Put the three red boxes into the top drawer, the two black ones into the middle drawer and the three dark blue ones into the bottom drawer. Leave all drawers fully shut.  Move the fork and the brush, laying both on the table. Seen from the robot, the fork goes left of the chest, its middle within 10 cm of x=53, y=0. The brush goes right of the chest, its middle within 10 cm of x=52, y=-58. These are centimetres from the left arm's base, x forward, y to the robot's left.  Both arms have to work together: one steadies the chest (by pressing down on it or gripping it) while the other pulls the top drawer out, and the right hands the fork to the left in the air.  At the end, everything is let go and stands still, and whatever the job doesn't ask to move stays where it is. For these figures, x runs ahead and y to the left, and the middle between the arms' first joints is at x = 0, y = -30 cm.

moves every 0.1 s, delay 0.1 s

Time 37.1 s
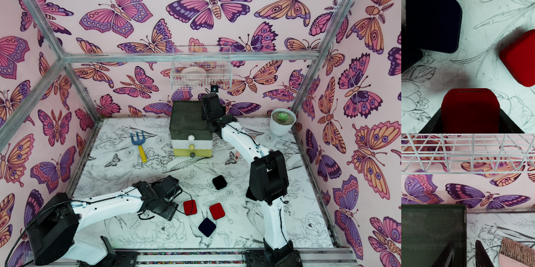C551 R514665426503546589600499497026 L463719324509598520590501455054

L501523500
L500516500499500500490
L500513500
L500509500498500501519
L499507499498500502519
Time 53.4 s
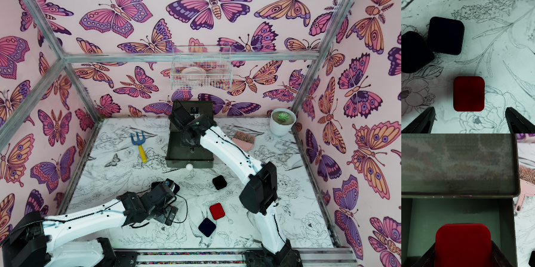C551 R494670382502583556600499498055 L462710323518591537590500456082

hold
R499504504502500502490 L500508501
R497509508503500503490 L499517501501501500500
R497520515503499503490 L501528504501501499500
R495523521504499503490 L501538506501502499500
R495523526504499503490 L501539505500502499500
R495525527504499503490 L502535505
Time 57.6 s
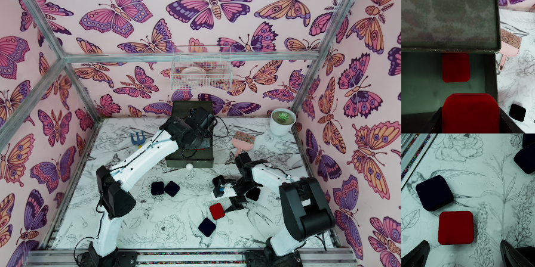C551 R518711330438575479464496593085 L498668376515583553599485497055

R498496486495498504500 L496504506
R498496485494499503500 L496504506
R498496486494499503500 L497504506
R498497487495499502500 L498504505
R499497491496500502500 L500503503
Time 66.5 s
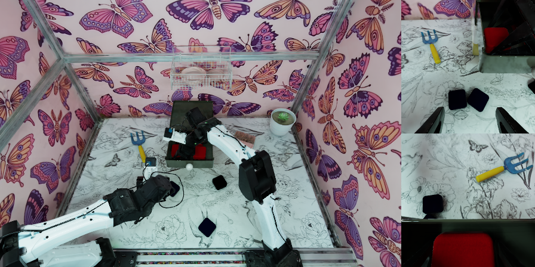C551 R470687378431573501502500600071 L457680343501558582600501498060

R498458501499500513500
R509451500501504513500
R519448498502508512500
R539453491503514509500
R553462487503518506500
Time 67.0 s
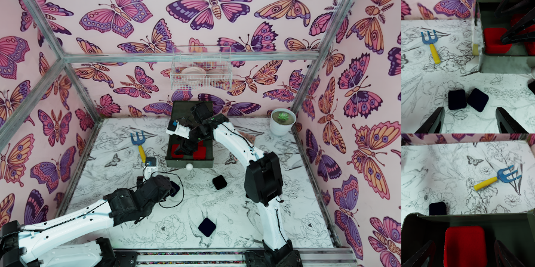C551 R475673377424565506508500600071 L457680343501558582600501498060

R566475482500522502500
R572481484500524499500
R575486483500525498505
R576489482499525497505
R573493484499526497505
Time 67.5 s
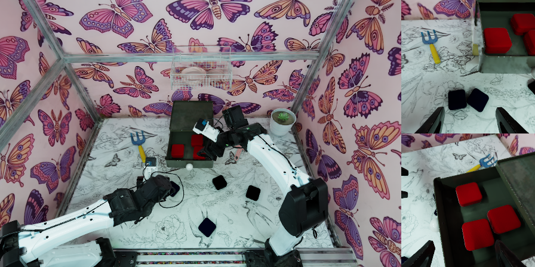C551 R505663367429565527536500593075 L457680343501558582600501498060

R570496486499527497500
R555513493500529498500
R541526500501531499500
R520547508502532501500
R506555516505533503500
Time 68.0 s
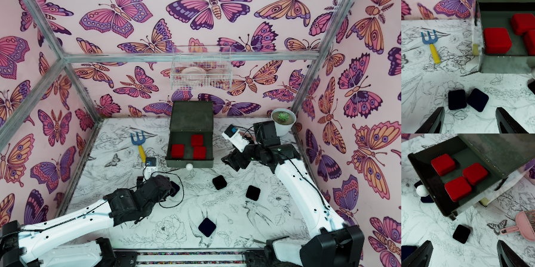C551 R526667360443568547563499578077 L457680343501558582600501498060

R495562516506532504505
R491561516507532505505
R491555515507530505500
R491552514507527505500
R493545509504519503500
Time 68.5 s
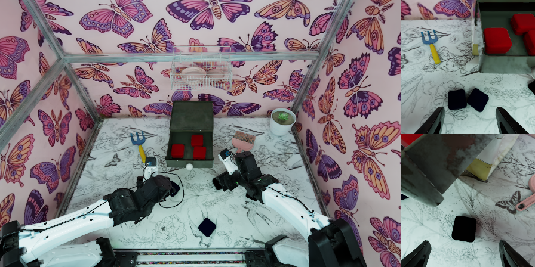C551 R523701356462573558584500555082 L457680343501558582600501498060

R495538502501512501500
R497516505503508501500
R498504508504506502500
R499499508505505502500
R500500506504504502500
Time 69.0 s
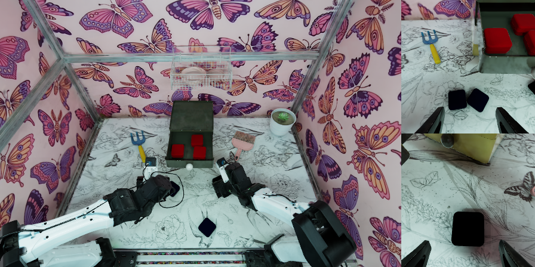C551 R522710355468574559588500548082 L457680343501557582600501498060

R500502505503503501500
R500503504502503501500
R500503502
hold
hold
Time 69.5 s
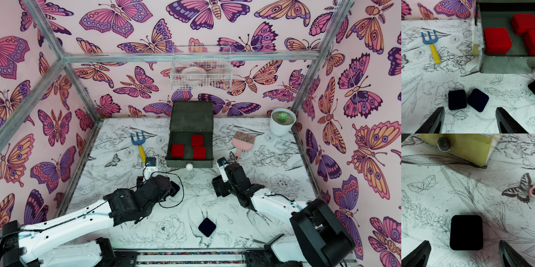C551 R522710356469572562589500545082 L457680343501557582600501498060

hold
hold
hold
hold
L504494500501499500500
L508488500501498500500
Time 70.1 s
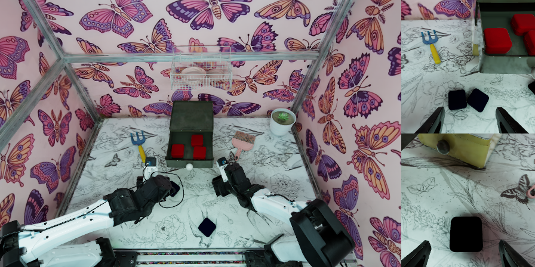C551 R522710357469572562589500545082 L457680343501557582600501499060

L523484501501497499500
L536484500501497498500
L554494500501499499500
L564502501501499499500
L562510512500502499500
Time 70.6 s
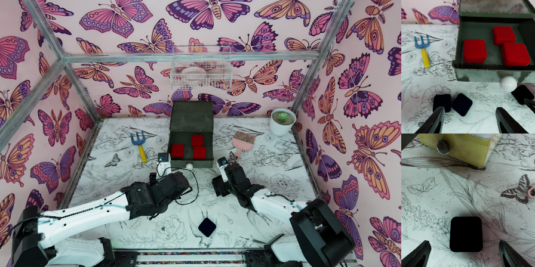C551 R522710357469572562589500545082 L472675345501556583600498500060

L556512523500503499500
L536512537500504499500
L526511547501505498500
L513510554500505500500
L511507557500506501500
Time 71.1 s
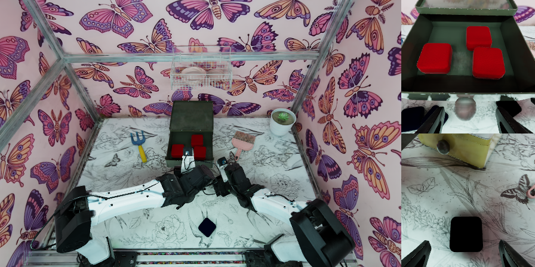C551 R522710357469572562589500545082 L488682359501556583600499500060

L511503559499506501500
L509501560499506500500
L508501559499506500500
L507502557499505501500
L507503549499504501500
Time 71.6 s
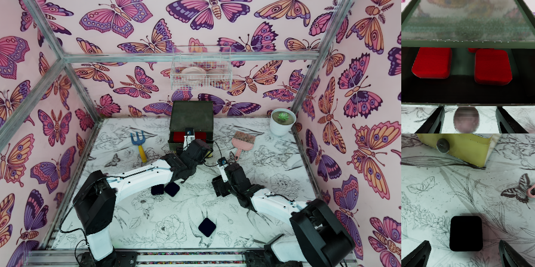C551 R522710356469572562589500545082 L489683381500556583600499500060

L505504542498504502500
L504505528498504502500
L503506519498504502500
L503506511498503501500
L503505508498503501500
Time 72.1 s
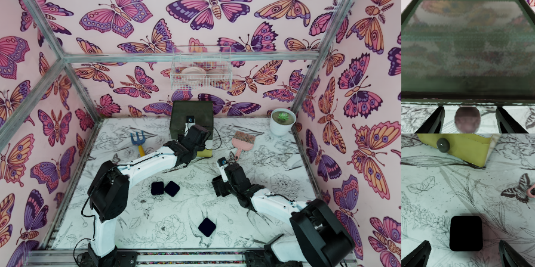C551 R522710356469572562589500545082 L489684395500556583600500500060

L502505507
L501505506
L499498498500501500500
L498492491501500499500
L499490485507499497500
L500487479513499495500
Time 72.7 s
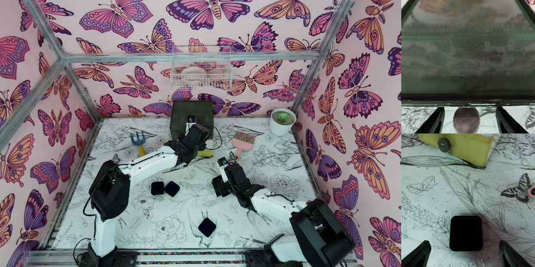C551 R522710356469572562589500545082 L488684395499556583600501500060

L502498475519500493500
L507506476523501492500
L505521479517501496500
L502528483510502500500
L503512492506502500500
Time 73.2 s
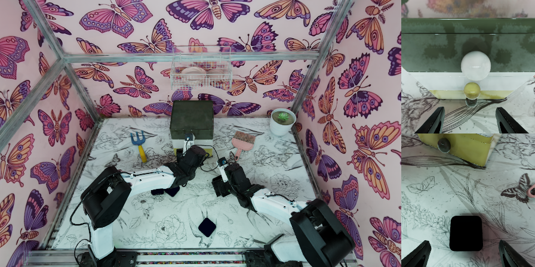C551 R522710356469572562589500545082 L487694384500545589600500500060

L503506497504502500500
L504502499
L504504498
L503507496
L502508496499502502500
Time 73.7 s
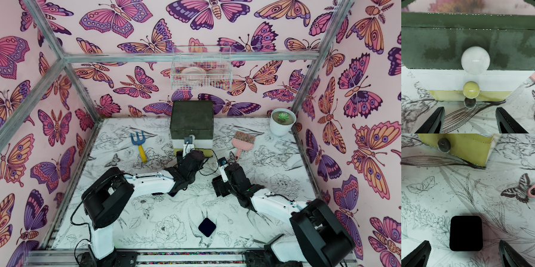C551 R522710356469572562589500545082 L487694384501540592600498500060

L502508496499502502500
L502507497
L501504498
hold
hold
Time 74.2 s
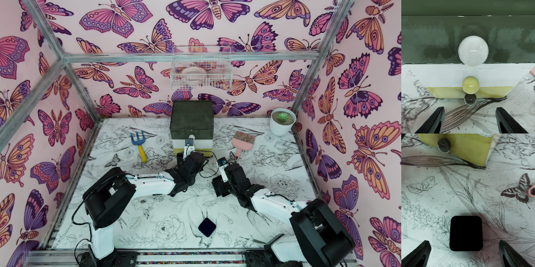C551 R522710356469572562589500545082 L487696383501540591600501499060

hold
hold
R498502506502500501500
R496503511504500502500
R495513517505500502500
R495518521506500503500
